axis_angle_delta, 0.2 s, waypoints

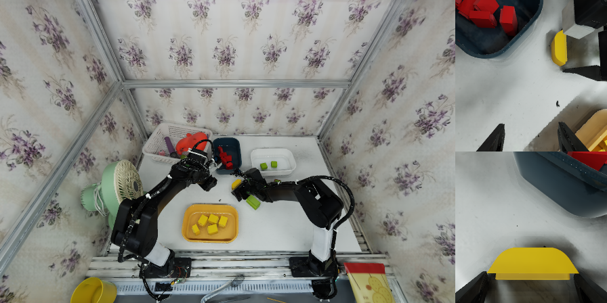R 364 -9 14, 48 49 -73, 71 -71 0, 85. L 337 132 127, 35 -36 -87, -71 -70 0, 50. Camera -123 64 889, 64 -1 -77, -1 -100 1

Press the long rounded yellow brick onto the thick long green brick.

right position: 1.0 0.9 0.2; rotation: 0.76 -0.65 -0.01 1.5; gripper: 8.5
left position: 0.0 0.0 0.0; gripper: 5.0
